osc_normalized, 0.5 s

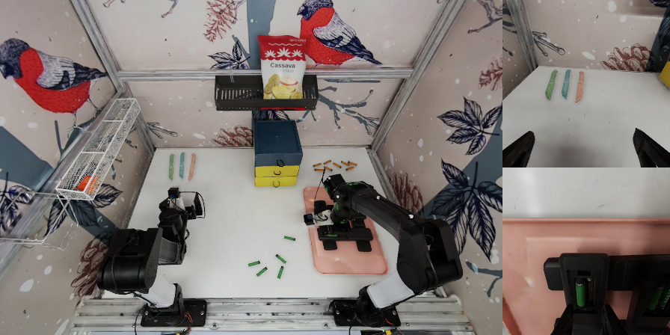R 257 -241 72, 0 -1 -100, 100 -2 0, 30. L 371 318 120, 98 6 -18, 7 -100 2, 95. Camera -116 53 880, 64 1 -77, 0 -100 -1

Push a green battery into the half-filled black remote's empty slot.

[0.001, 0.384, 0.006, 0.008, -0.015, -0.118, 0.36, 0.000, 0.000, 0.000, 0.000, 0.000, 0.000, -0.99]
